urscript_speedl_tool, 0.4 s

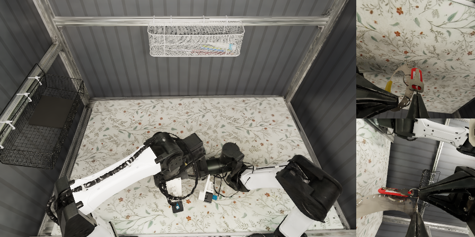R 2 692 318, -98 0 -20, 4 -98 -21, 2. L -35 679 293, -4 99 16, -97 0 -23, 2. Camera 884, -1 77 63, 100 1 0

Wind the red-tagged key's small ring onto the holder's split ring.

speedl(in_tool([-0.001, 0.000, 0.001, 0.01, 0.00, -0.01]), a=5) # right
rq_move(255) # right
speedl(in_tool([0.001, 0.003, 0.003, -0.03, 0.01, -0.01]), a=5) # left
rq_move(255) # left
